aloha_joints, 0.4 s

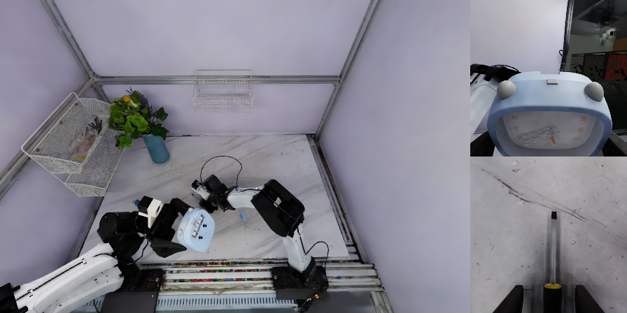R joints 47 117 66 0 -7 -9, 315 71 23, 31 54 -78, 85 -52 -2, 44. L joints -44 43 23 53 57 -33, 63 53 368, -24 -93 29, -96 28 9, 90. Camera -119 -59 882, 63 -2 -77, -2 -100 0
[-0.768, 0.744, 0.396, 0.927, 1.003, -0.573, 0.99, 0.824, 2.035, 1.153, -0.007, -0.127, -0.157, 0.48]

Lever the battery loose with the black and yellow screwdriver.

[-0.768, 0.744, 0.396, 0.927, 1.003, -0.573, 0.77, 0.830, 2.082, 1.164, 0.038, -0.104, -0.136, 0.49]
